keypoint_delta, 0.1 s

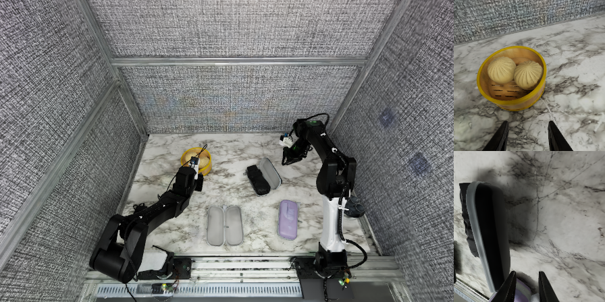R 287 789 566, -31 95 -4, 90 31 30, 23. L -149 771 492, 11 52 84, 98 10 -19, 41. Camera 905, 0 77 63, 100 1 0

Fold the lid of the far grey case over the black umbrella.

R496573512493490478475492473 L536488496519535453560546463
